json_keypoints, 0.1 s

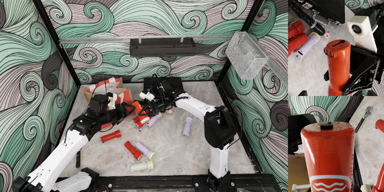R 280 54 227, -40 90 -20, 38 -4 -92, 39. L 272 109 267, 55 -67 -50, -1 -60 80, 65. Camera -161 25 879, 66 2 -75, -1 -100 -3
{"right": {"points": [327.1, -54.0, 250.8, 268.4, 54.7, 253.8, 290.8, 52.4, 199.6]}, "left": {"points": [206.2, 190.0, 326.2, 271.5, 83.8, 300.7, 272.2, 134.4, 232.8]}}

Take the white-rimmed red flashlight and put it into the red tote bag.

{"right": {"points": [327.0, -54.0, 250.8, 272.3, 54.2, 244.3, 286.8, 52.7, 209.0]}, "left": {"points": [232.4, 177.4, 316.4, 299.5, 71.5, 293.3, 298.6, 121.3, 223.1]}}
